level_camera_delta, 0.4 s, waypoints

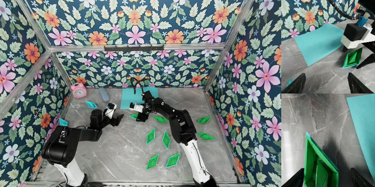R -42 885 542, -55 83 11, 21 1 98, 75. L -175 804 517, 57 35 75, 80 -1 -60, 74. Camera 910, -2 76 65, 100 3 0

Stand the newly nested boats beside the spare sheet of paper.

R498495502501499501501 L499500500500499500501
